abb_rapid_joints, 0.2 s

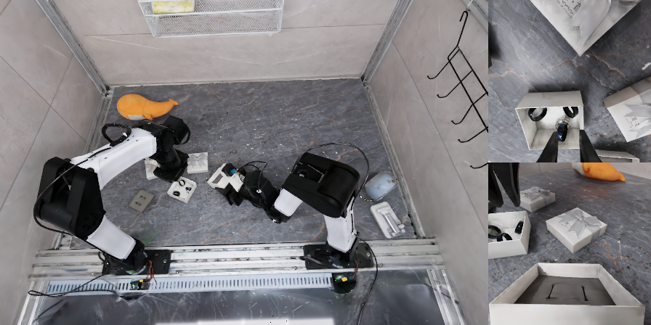R joints 54 112 27 62 -1 0, 252 38 28, 54 75 -39, 81 -59 0, 69. L joints -24 94 63 -60 -1 -86, 258 191 66, 0 1 -100, 88 -47 0, 21. Camera -122 -36 829, 49 1 -87, -3 -100 -2
T_ROB_R: MoveAbsJ [53.8,111.7,26.8,62.0,-0.6,-0.1], vmax, fine, tool0;
T_ROB_R: g_MoveTo 68.6;
T_ROB_L: MoveAbsJ [-24.2,94.0,63.5,-60.0,-0.7,-86.2], vmax, fine, tool0;
T_ROB_L: g_MoveTo 20.8;

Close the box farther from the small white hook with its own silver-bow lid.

T_ROB_R: MoveAbsJ [53.9,113.3,26.6,60.9,-0.2,0.4], vmax, fine, tool0;
T_ROB_R: g_MoveTo 85.0;
T_ROB_L: MoveAbsJ [-16.5,93.8,69.6,-66.6,-0.4,-60.8], vmax, fine, tool0;
T_ROB_L: g_MoveTo 62.7;
